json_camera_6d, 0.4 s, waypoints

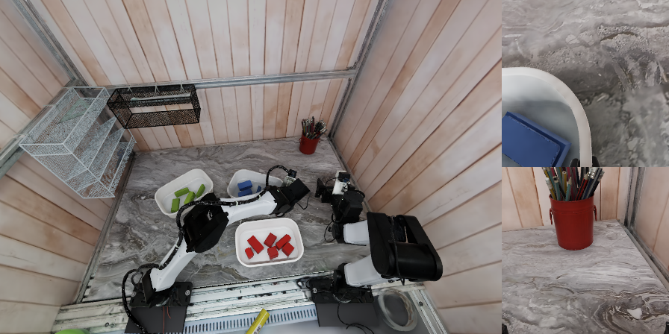R 330 60 812, 4 -65 76, 100 5 -2, 95. L 139 114 860, 13 -8 99, 93 35 -9, 6. Camera 805, -3 -63 -78
{"right": {"position": [0.330, 0.060, 0.812], "rotation": [0.028, -0.756, -0.654, 0.999, 0.050, -0.015], "gripper": 0.095}, "left": {"position": [0.139, 0.114, 0.860], "rotation": [0.341, -0.932, -0.121, 0.931, 0.352, -0.094], "gripper": 0.006}}

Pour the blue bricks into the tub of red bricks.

{"right": {"position": [0.330, 0.060, 0.812], "rotation": [0.028, -0.756, -0.654, 0.999, 0.050, -0.015], "gripper": 0.095}, "left": {"position": [0.123, 0.094, 0.823], "rotation": [0.367, -0.925, -0.098, 0.928, 0.371, -0.036], "gripper": 0.000}}
